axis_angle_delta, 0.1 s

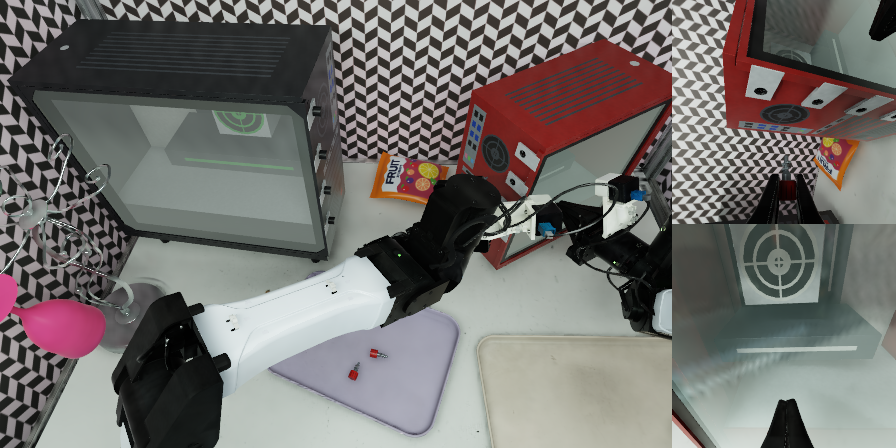R 489 -321 152, 86 50 -11, 50 -86 -2, 0. L 433 -149 268, 88 -40 -24, -33 -17 -93, 13. Camera 2 -2 725, 62 9 -78, 5 -100 -8

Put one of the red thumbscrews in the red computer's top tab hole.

right rotation: 0.50 0.69 -0.52 0.1
left position: 0.2 -1.5 2.1; rotation: 0.36 -0.89 -0.27 7.5; gripper: 0.0
